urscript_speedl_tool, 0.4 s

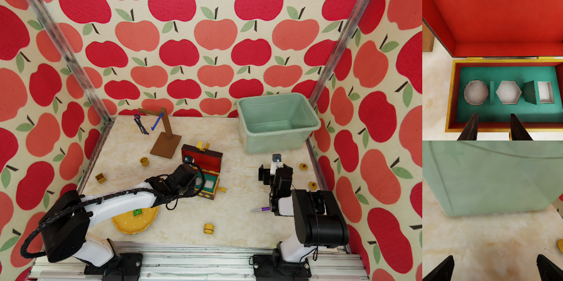R 271 807 464, 12 40 91, 99 -13 -7, 93. L -106 781 386, 18 77 61, 96 0 -29, 35. Camera 885, -1 79 61, 100 1 0

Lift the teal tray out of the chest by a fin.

speedl(in_tool([0.000, 0.000, 0.000, 0.00, 0.00, 0.00]), a=5) # right
rq_move(0) # right
speedl(in_tool([0.027, 0.005, 0.038, -0.05, 0.06, -0.02]), a=5) # left
rq_move(159) # left
